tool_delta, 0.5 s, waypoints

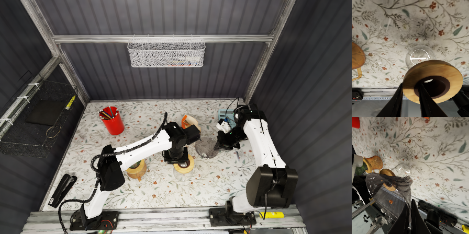R 182 689 377, -48 88 0, 88 48 2, 4. L -4 751 339, 0 100 1, 100 0 3, 29. Camera 884, -1 77 63, 100 1 0

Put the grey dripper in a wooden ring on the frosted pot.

R501500500500500500496 L501500524500499500471
